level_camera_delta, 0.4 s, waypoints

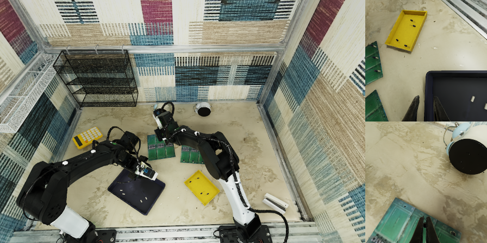R -125 825 619, -44 66 61, 82 1 58, 4. L -133 790 343, 68 71 -17, -46 24 -85, 19. Camera 884, 0 77 63, 100 1 0

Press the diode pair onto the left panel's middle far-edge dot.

R498508505502503500496 L491497487508506512499
